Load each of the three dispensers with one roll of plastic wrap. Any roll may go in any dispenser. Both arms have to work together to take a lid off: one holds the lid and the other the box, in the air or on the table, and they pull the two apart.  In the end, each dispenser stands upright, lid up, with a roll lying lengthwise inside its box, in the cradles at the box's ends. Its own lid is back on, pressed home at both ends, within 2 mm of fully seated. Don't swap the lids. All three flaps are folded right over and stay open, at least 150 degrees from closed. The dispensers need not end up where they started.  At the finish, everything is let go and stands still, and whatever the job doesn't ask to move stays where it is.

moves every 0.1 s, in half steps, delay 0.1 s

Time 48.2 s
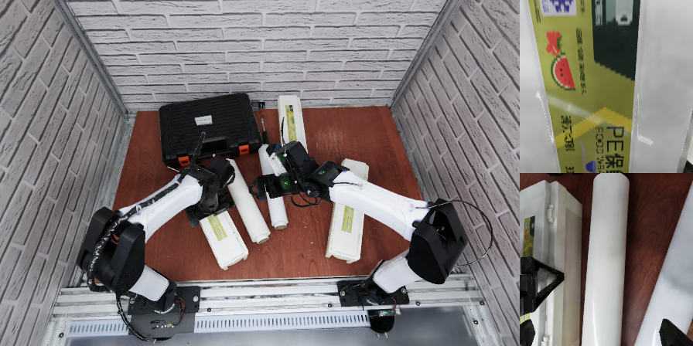C560 R507683343441576526578545544096 L467704329496600507587500549087

L500530498488502493490
L500530498494502498490
L498528498500502500490
L498530498
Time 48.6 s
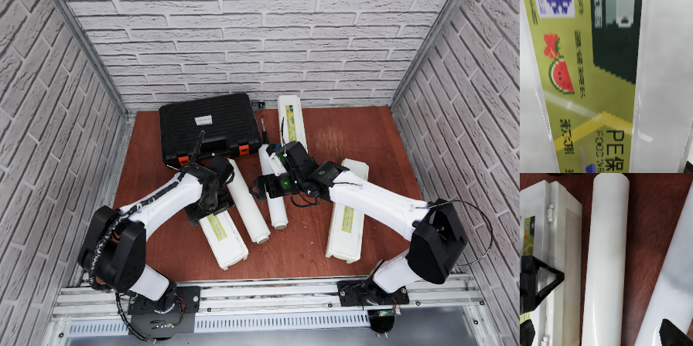C560 R507683343441577526578545544096 L467704329497600505587500549087

L498530496
L498530496
L496530496
L496530498
L496530498
L496530496
L498530496
L498530496
L496530496
L496530498
L496530498
L496530496
R520502499496504496500 L498512496
R538502498492510492500 L498496496
R564504495489516485500 L498496498498500500514
R586502492485522483500 L498496500500500500510
R589494488487522483500 L498494500500500500510
R593492485485524483500 L498464500
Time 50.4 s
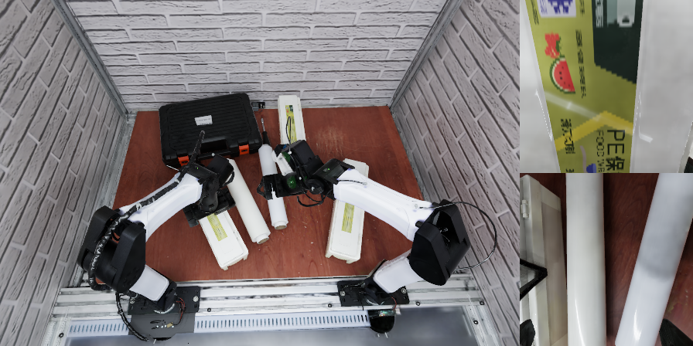C560 R517685343450582526585541534096 L467704329497600505587500549096

R595496481483524481500 L498434500
R593500481483524479500 L498416500
R599502479481524477500 L504434490504504500500
R601500479481524477500 L507462476506508502500
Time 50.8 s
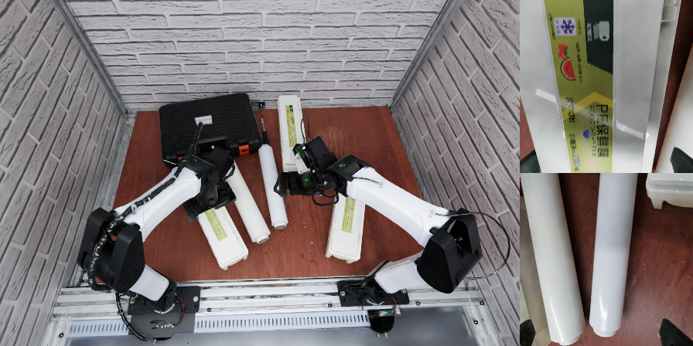C560 R530686343461589525592535520096 L468695331497600507587499549096

R595498479483522479500 L509480470508508502500
R595494481485524479500 L524486469518510503500
R595490479485522479500 L532490464526514503500
R591488480485522481500 L536490468528514501500
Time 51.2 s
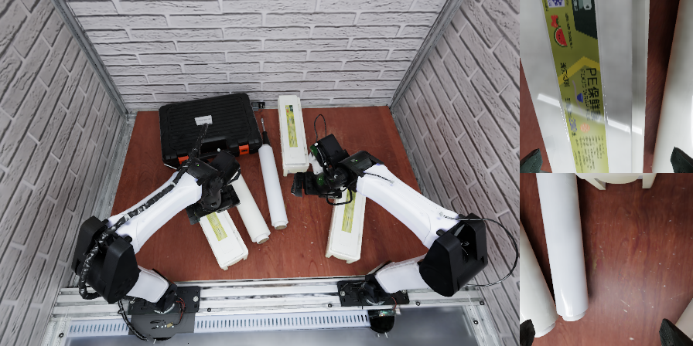C560 R544688341474594521596526505096 L472694325496599512591499541096

R593488481485522479500 L539486474534512500500
R593484481485522479500 L541486480536512500500
R587482482487520481500 L541488482536512500500
R591482482487520479500 L543488482536510498500
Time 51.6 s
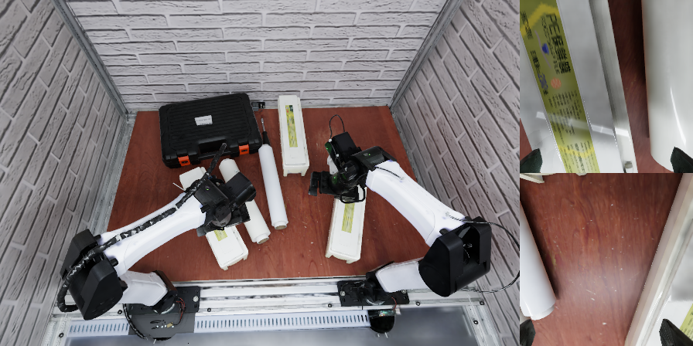C560 R559689340486598515598516489096 L480692318497596526596495528096

R593484481485520479500 L543486484540510498500
R585484482487516479500 L539486484538510498500
R575486482487514481500 L547484482542512496500
R565488483487510481500 L553480479546514496500
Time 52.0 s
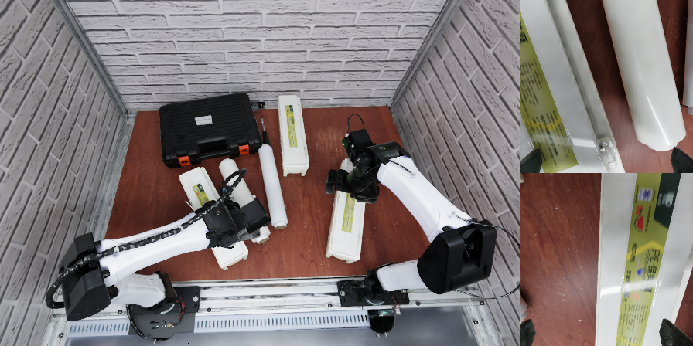C560 R571688340496599510597507476096 L488692312500591542598492517096

R543490484489506487500 L563480471550518496500
R527490487492500492500 L565478471552518495500
R513490489496498494500 L563482473552516497500
R506488492496496496500 L563484475552516499500
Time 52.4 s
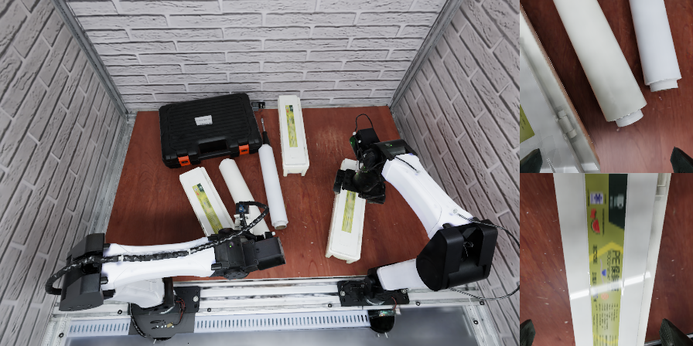C560 R576688339500600507596502473096 L500689304510580560599490498096

R506488492 L565482475554518499500
R506488492 L569478473554518497500
R504492494 L571472471554520493500
R504496494 L571468473551518490500
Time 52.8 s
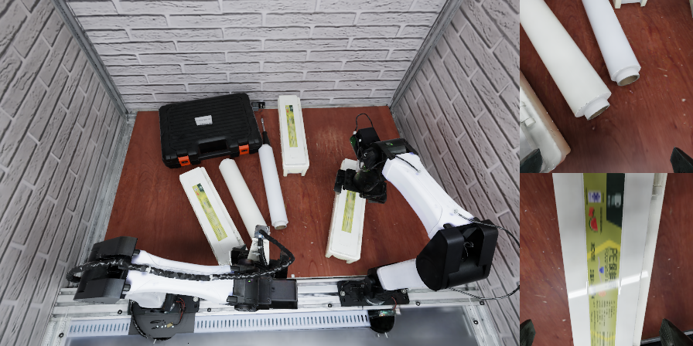C560 R577687338501600506597500474096 L510690296517564575598496481096

R502498496 L557464487541514490500
L553464491535510490500
L546466492532510492500
L545470486528512493500
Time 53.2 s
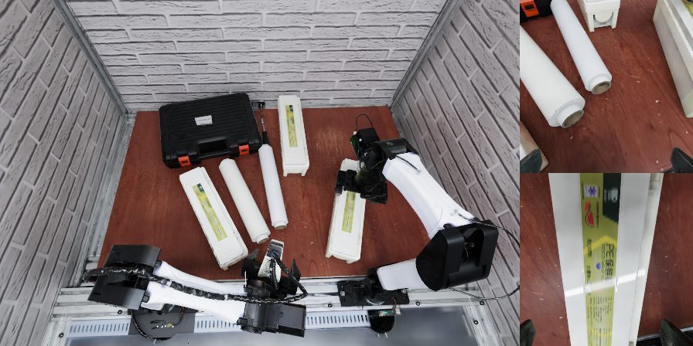C560 R577687338502600505597500475096 L518688292525551582596497472096

L539476488526510495500
L532476492522508495500
L524480497518504497500
L522480497514504497500
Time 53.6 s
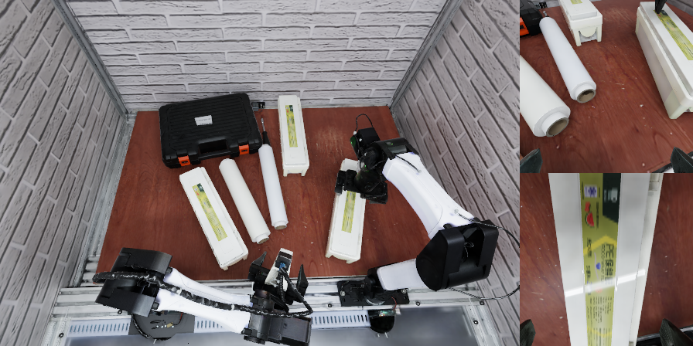C560 R577687338502600505597500475096 L522688290530543585594500467096

L520480495514504497500
L522480493514506497500
L524482491514506497500
L522484495514504497500
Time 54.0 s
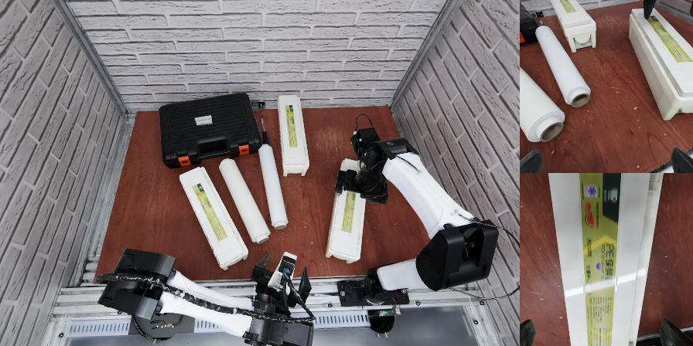C560 R577687338502600505597500475096 L524687288533540586593501464096

L516486499512502497500
L510486500508500496500
L508486502506500496500
L506488502506500498500
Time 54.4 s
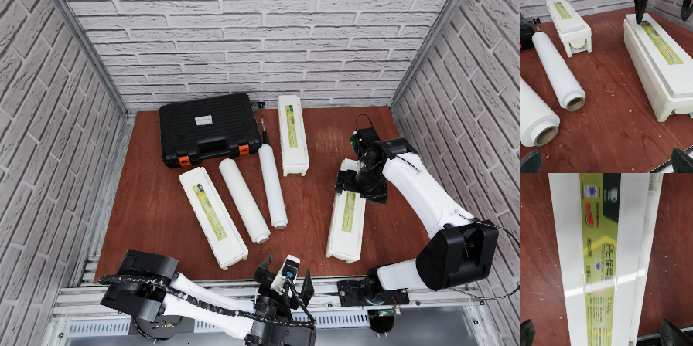C560 R577687338502600505597500475096 L526686288534538586593501463096

L506488502506500498500
L504490502
L504492500
L502496500
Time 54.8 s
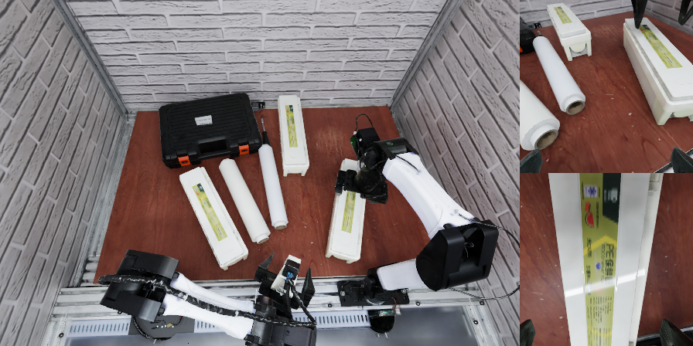C560 R577687338502600505597500475096 L526685288534535587593502463096

hold
hold
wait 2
R504522500
R508546502
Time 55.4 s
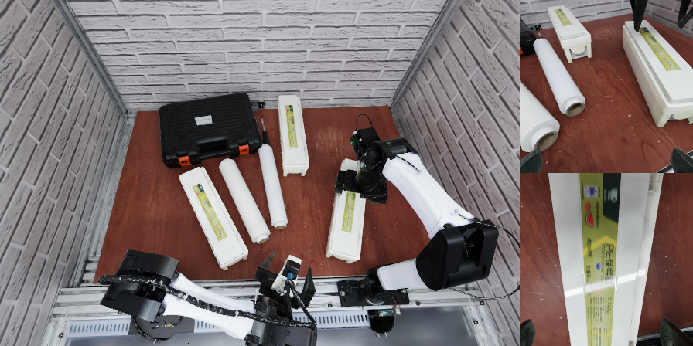C560 R577687338502600505597500474096 L526685288534535587593502463096

R506544498
R504550498
R500548502
R502552502
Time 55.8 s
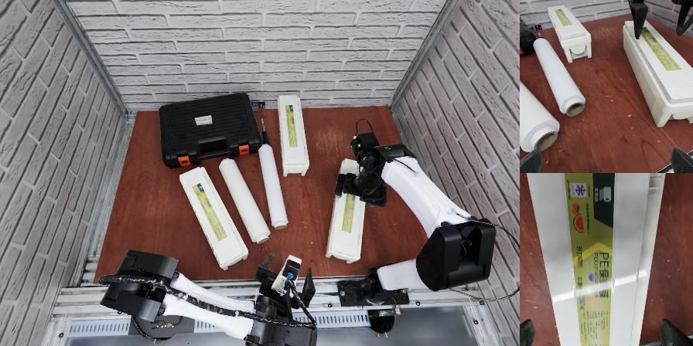C560 R578693338502600506596500473096 L526685288534535587593502463096

R502550500
R502542502
R500538500500496500500
R500530498
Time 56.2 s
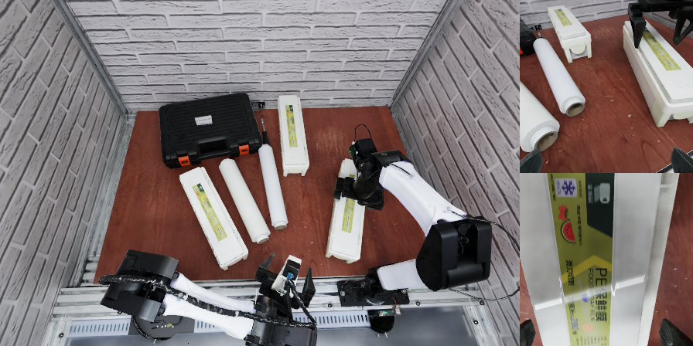C560 R579698338502600507596500474096 L526685288534535587593502463096

R498530498
R498530496
R500534494
R500536492494496500500
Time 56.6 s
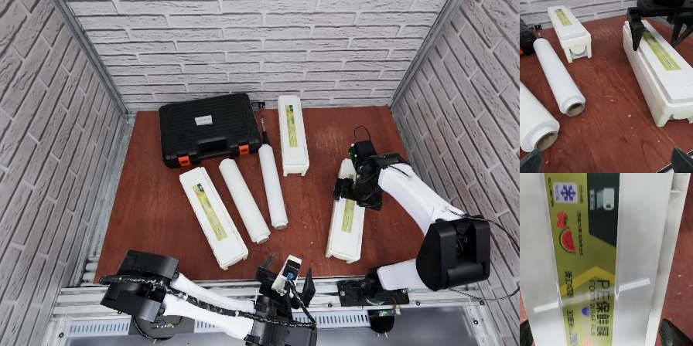C560 R578700338502600508597501474096 L526685288534535587593502463096

R500530494494496500500
R500526494494498500500
R498522492494498500500
R498522490492498500500
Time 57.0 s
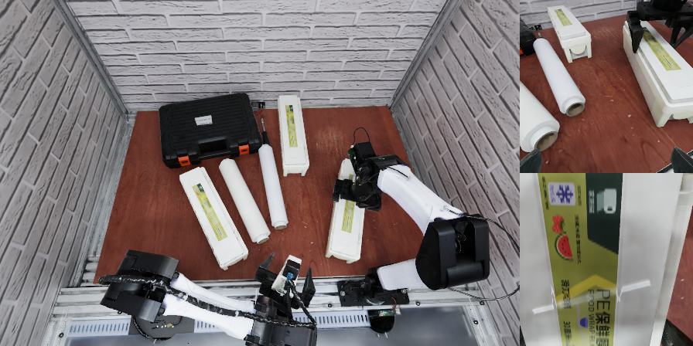C560 R578701339501600509597501474096 L526685288534535587593502463096

R499522488492498500500
R501522488492498500500
R498518490492498500500
R498510494
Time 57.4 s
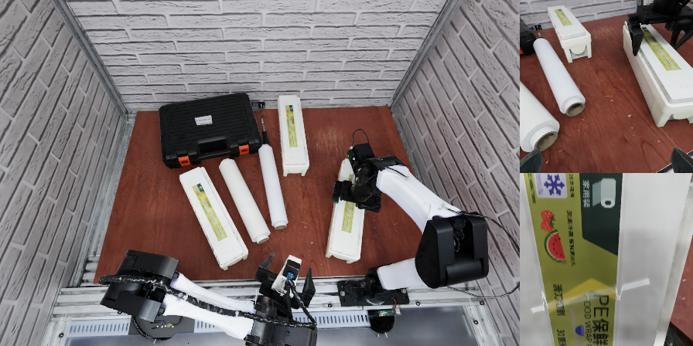C560 R579704338502600506597500475096 L526685288534535587593502463096

R498504498
hold
hold
R498500498500500500460
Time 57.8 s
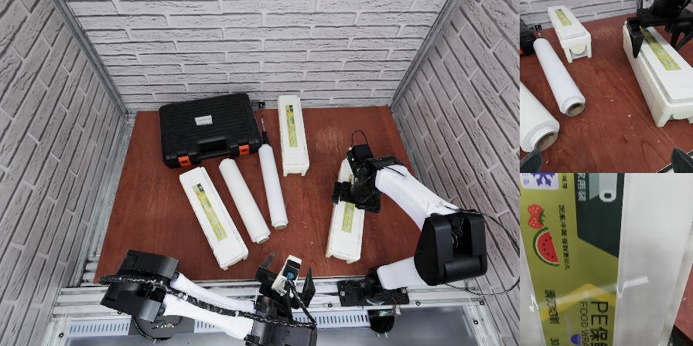C560 R579704338502600505597499475096 L526685288534535587593502463096

R500500498500500500460
R500500498500500500460
R500500498500500500460
R500500498500500500460
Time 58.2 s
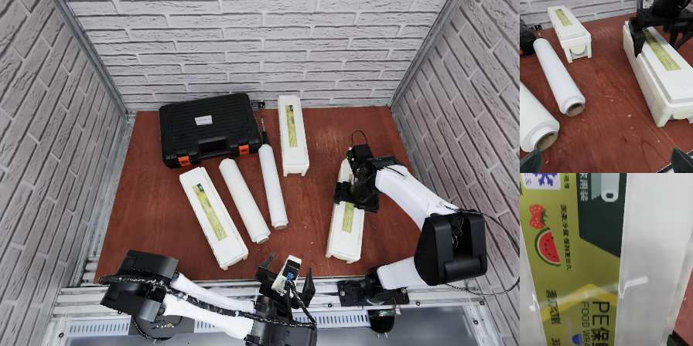C560 R579704338502600505597499475088 L526685288534535587593502463096

R484494497500502500490
R468486494500504500490
R440478493500508500490
R420472494502512500490
R418466496502518500490
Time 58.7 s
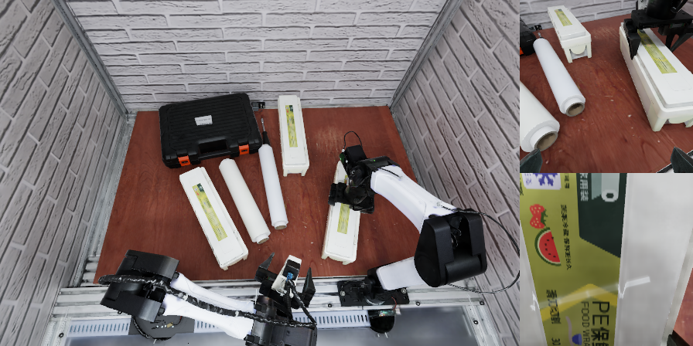C560 R571704336502600505597499476088 L526685288534535587593502463096

R418470500502522500490
R418474500502524500490
R426480500502524498490
R442488501504522498490
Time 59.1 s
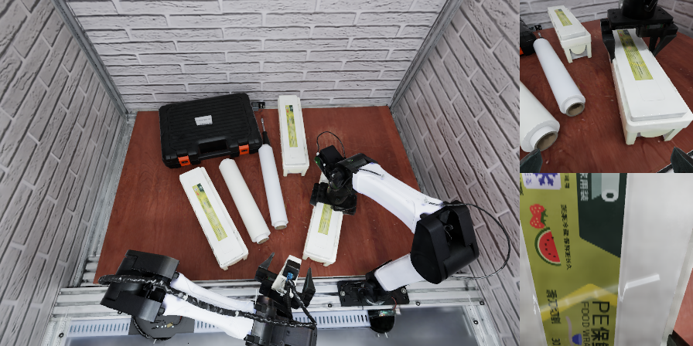C560 R557702334501600504596500472088 L526685288534535587593502463096

R456492504504520498490
R476496507504516498490 L512514501
R485496513506512498490 L524528503
R491502516508508498490 L534554506
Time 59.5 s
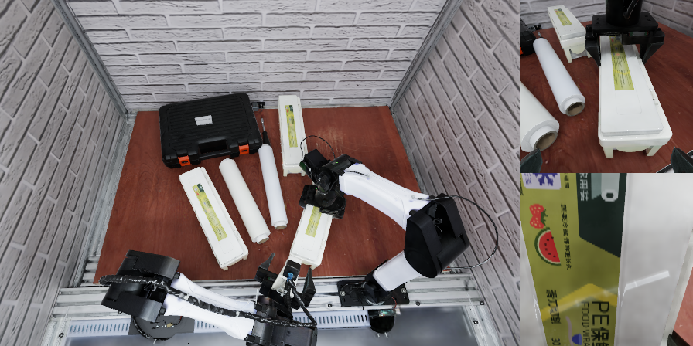C560 R552703333502600502594499466088 L527686288534535587593503463096

R493510516508506498490 L538568508
R495514514506504498490 L534564510
R498510510 L519560511
R498506506 L507556510
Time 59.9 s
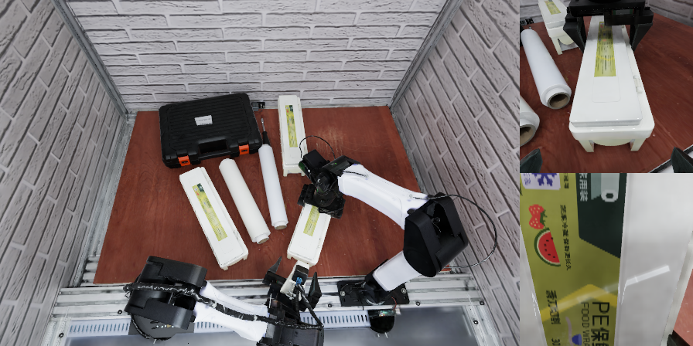C560 R552704334502600505593500464088 L533696288534535587593503462096

R498506504 L502552510
R498506502 L498548510
R498506502 L498540510
R498506502 L496530510
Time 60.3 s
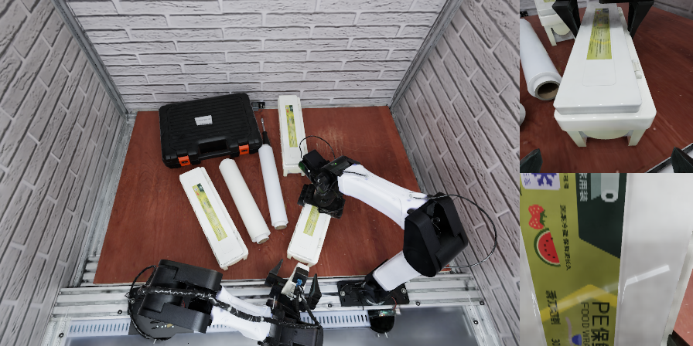C560 R552704334502600505593500464088 L533703288535535587592503462096

R498506502 L494526510
R498506502 L492526510
R498506502 L491530512
R498504502 L489532511
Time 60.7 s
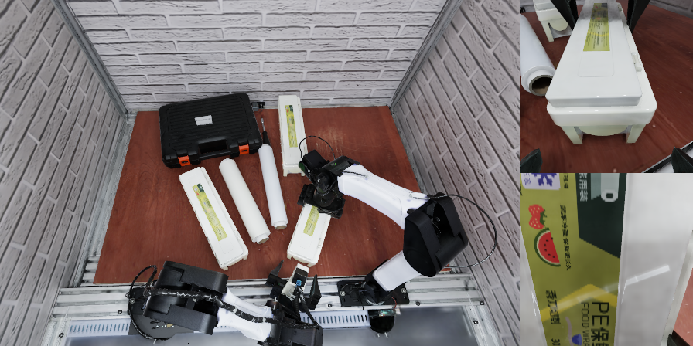C560 R552704334502600505593500464088 L534705288536534587592501462096

R498504502 L489532511
R498504502 L489524511
R498504502 L489518511
R498504502 L489514511
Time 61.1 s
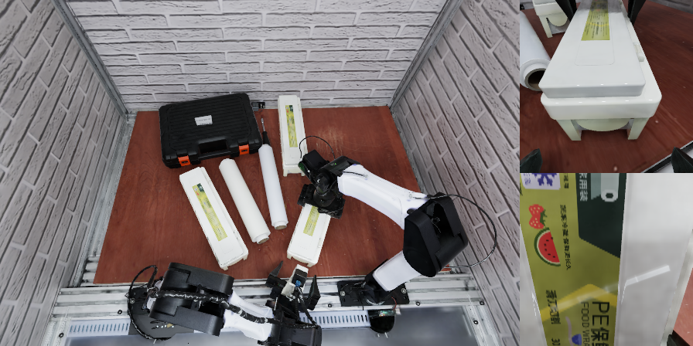C560 R552704334503600505593499464088 L534708288535534587592501462096

R498504502 L490512509
R498504502 L488514509
R498504502 L488514509
R500504502 L490512509
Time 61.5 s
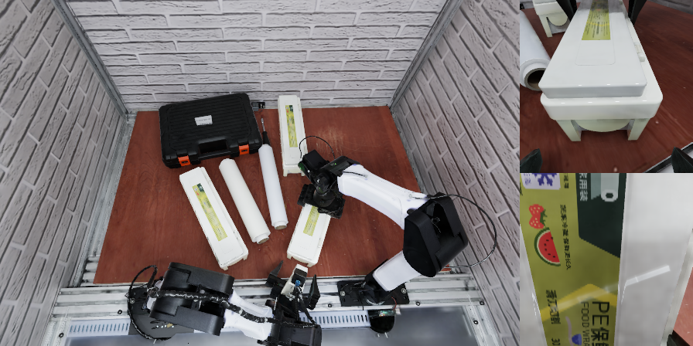C560 R552704334503600505593499464088 L533708289535535587593501462096

R500504502 L494506506
R498504502
R498504502
R498506502
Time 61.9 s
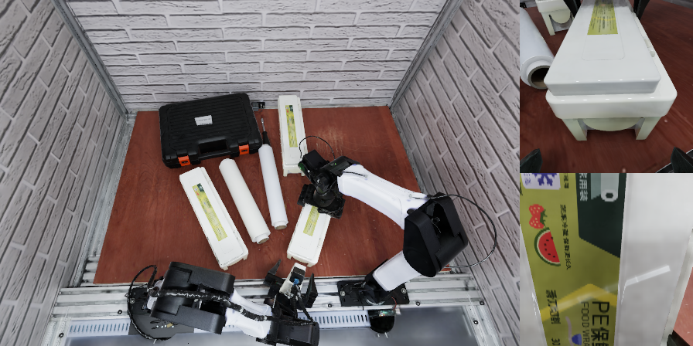C560 R552704334503600505593499464088 L533709290534535587593502462096

R500506502
R498504502
R498504502
R498504502 L506510508
R498504502 L513522519
R500506502 L522530539
R500504502 L529532556
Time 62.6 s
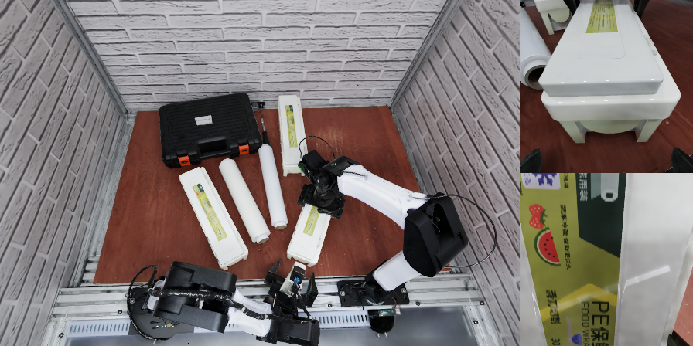C560 R552704334503600505593499464088 L533712292534535587593503463096

R498504502 L530518550
R498504502 L532502538
R500504502 L527494519500504494500
R500504502 L517496513
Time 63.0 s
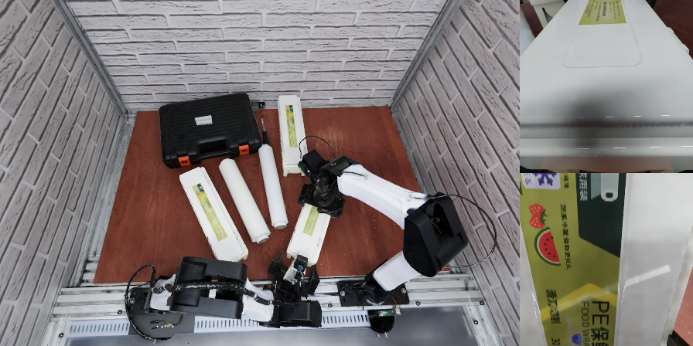C560 R552704334503600505593500464088 L536715300533535588593503464096

R500504502 L512500501
R500504502 L506500496
R500504502 L504502496
R500504500 L504502496
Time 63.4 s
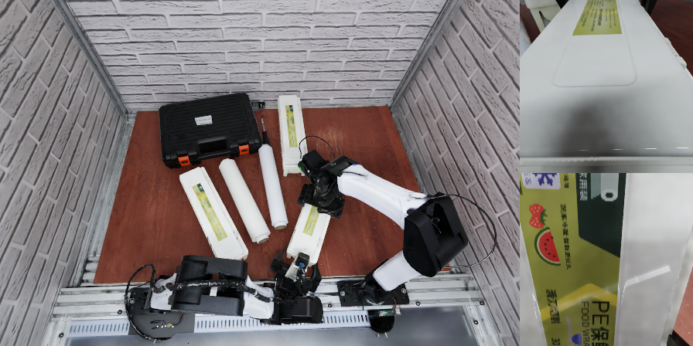C560 R552704334503600505593500464088 L537714300534535587593503463096

R500504502 L504502496
R500504502 L504502496
R500506500 L504502496500500500460
R500504502 L504500498500500500460
R500504500 L502500500500500500460
R500504500 L502500500500500500460
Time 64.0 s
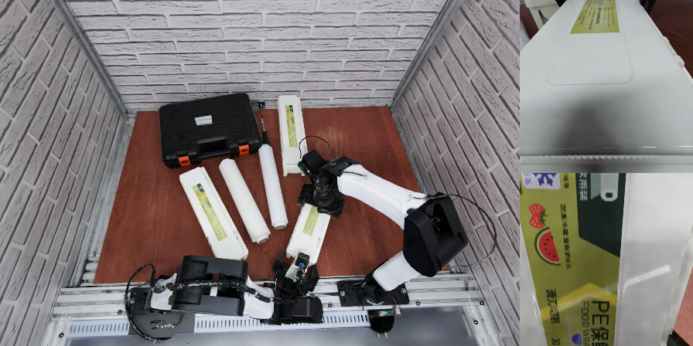C560 R552704334503600506593500464088 L537715300534535587593502463083

R500504500 L502500500500500500460
R500504500
R500506500
R500498500504500508490 L502502500
R500492500507500518490 L502506500
R500488500511500527490 L502510500
R500484500512498533490 L502514498
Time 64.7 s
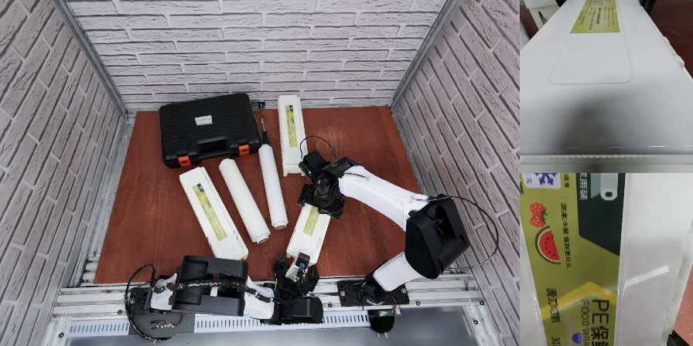C560 R552704334499600508593504463088 L537714300534534588593505463083

R498478500509498528490 L500516498
R498474500507496524490 L500520498494498492490
R498470498503496514490 L498520498494500494490
R498468498502498508490 L498518498494500496490
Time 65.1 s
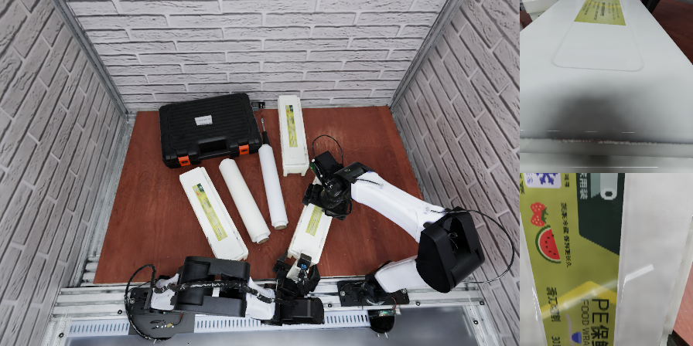C560 R553702334490599512592514464088 L538714300534533588593503463083

R502468502498500500490 L496518498
R504464510496500496490 L494518498
R501468516493500488490 L494516498
R501476518491498480490 L494514496
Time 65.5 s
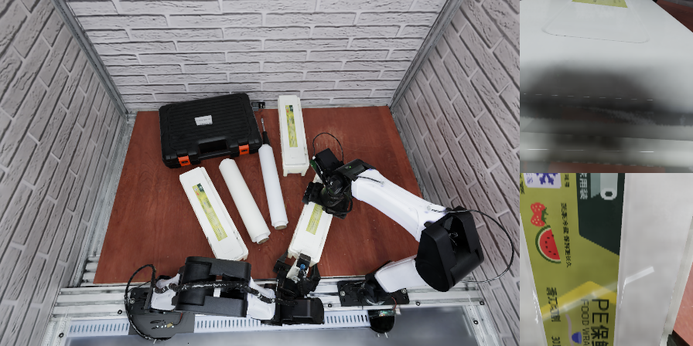C560 R552701335493600507592509463088 L538714300534533588593502464083

R517462517495498480490 L494510496
R529448515501498484490 L494506498
R537440514506498490490 L494504498
R533446514508498492490 L494504498
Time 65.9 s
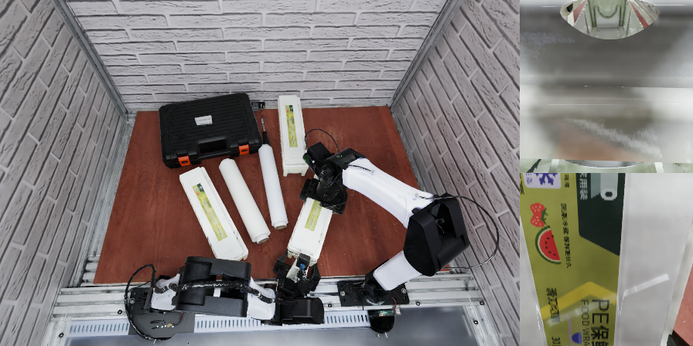C560 R553698337499600504593502462088 L538714300534533588593501464083

R532452504504496494490 L494504498
R528452497504496496490 L494504498
R526448499506496498490 L494504498
R524448501506496500490 L494504498
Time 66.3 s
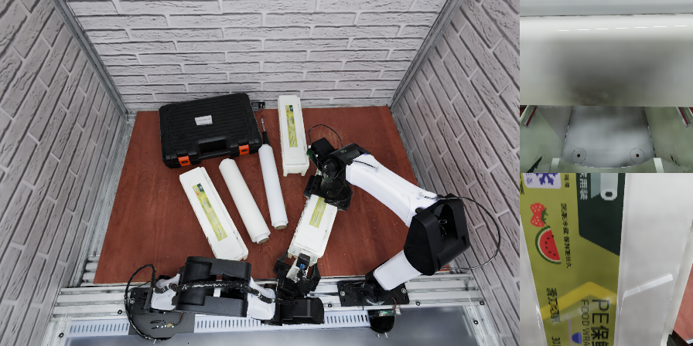C560 R556696337503600503592499462088 L538714300534533588593501464083

R522446501506494500490 L494504498
R522446501508494500490 L496504498
R520448499508494500490 L496504498
R518452499508496500490 L496504500
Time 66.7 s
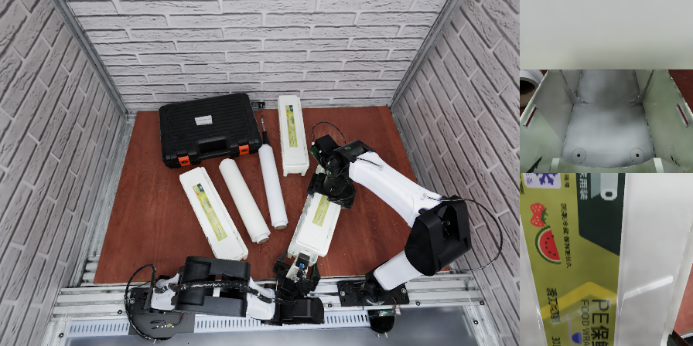C560 R558693337503600502593498462088 L538714300533533588593501464083

R516456499508496500490 L498504498
R512460501508496502490
R512462501508496502490
R512462503508496502490
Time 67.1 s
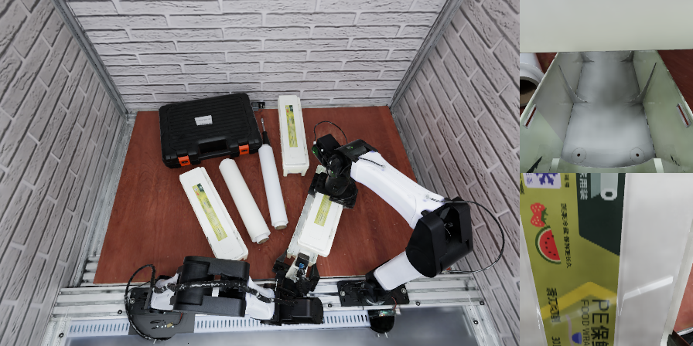C560 R559693337504600502593497462088 L538714300534534588593501464083

R510462502508496502490
R508468502506496502490
R504480500
R504496498
